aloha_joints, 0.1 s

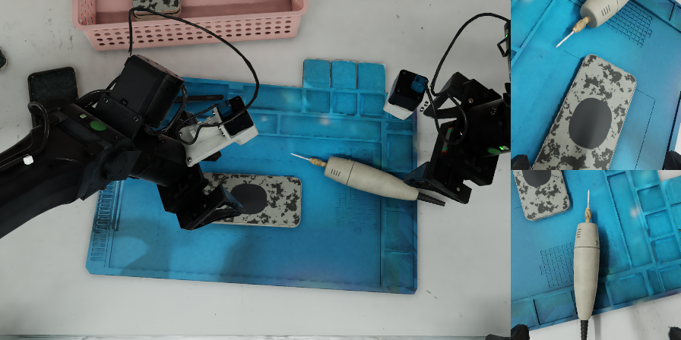R joints 2 82 62 -59 -27 -64, 269 -213 142, 15 46 -88, 94 -35 -2, 86. L joints -33 95 53 -24 33 24, 246 33 79, 0 -64 -77, -90 -33 28, 86. Camera -5 -6 859, 32 0 -95, 0 -100 0
[-0.581, 1.659, 0.932, -0.417, 0.580, 0.417, 0.99, 0.029, 1.433, 1.074, -1.030, -0.465, -1.113, 0.99]

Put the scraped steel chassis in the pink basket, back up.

[-0.625, 1.619, 0.963, -0.360, 0.580, 0.616, 0.99, 0.029, 1.433, 1.074, -1.030, -0.465, -1.113, 1.00]
